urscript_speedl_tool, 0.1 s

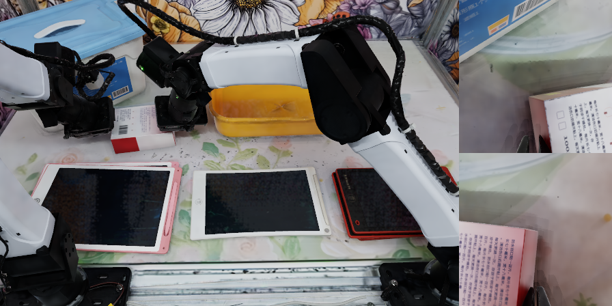R -125 526 553, -28 88 39, 95 18 26, 5. L -272 519 545, 19 83 53, 97 -23 0, 9. Camera 547, -1 75 67, 100 1 0

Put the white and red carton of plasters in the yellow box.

speedl(in_tool([0.011, -0.009, -0.030, -0.02, -0.01, -0.02]), a=5) # right
rq_move(242) # right
speedl(in_tool([0.013, 0.010, -0.024, 0.02, -0.02, 0.01]), a=5) # left
rq_move(232) # left
